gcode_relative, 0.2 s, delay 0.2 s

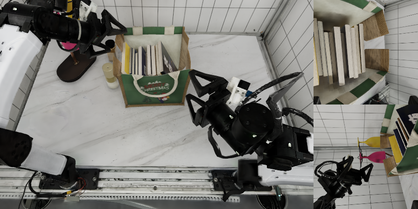R 169 -89 334, 84 54 -8, -7 -5 -100, 91. L 337 126 331, 38 -71 -59, -2 -64 77, 92. Camera -118 0 752, 49 0 -87, 1 -100 0

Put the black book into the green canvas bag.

T1 G91 G1 X0.0 Y0.0 Z0.0 A0.0 B0.0 C0.0 S92.2
T2 G91 G1 X-3.7 Y4.5 Z1.3 A-0.7 B-0.1 C0.3 S92.4
